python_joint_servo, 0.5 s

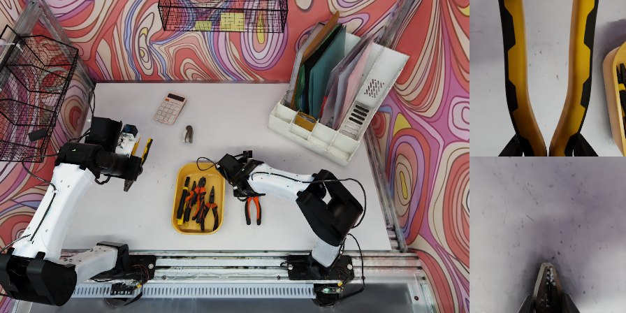R joints 49 102 60 -43 19 46, 255 -99 22, 32 -14 -94, -1 -99 14, 23. L joints -8 69 66 -67 2 5, 254 262 175, 34 -9 -94, -22 -97 1, 40. Camera -110 -45 933, 47 0 -88, 0 -100 0
right.servo_j([0.848, 1.773, 1.051, -0.745, 0.326, 0.809])
right.gripper.move(0.023)
left.servo_j([-0.137, 1.198, 1.143, -1.164, 0.029, 0.088])
left.gripper.move(0.040)

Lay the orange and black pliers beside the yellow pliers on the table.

right.servo_j([0.851, 1.770, 1.062, -0.720, 0.347, 0.805])
right.gripper.move(0.000)
left.gripper.move(0.000)
